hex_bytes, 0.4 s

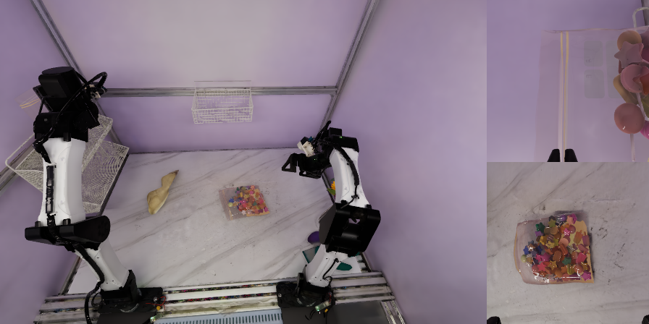R 211 592 499, -52 79 31, 85 50 16, 92. L -546 293 512, -87 7 49, 3 100 -9, 2. Camera 842, 2 74 68, 100 -2 0

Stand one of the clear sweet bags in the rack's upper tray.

8008008008008008000006B98C3A0077A7F17A1FFF
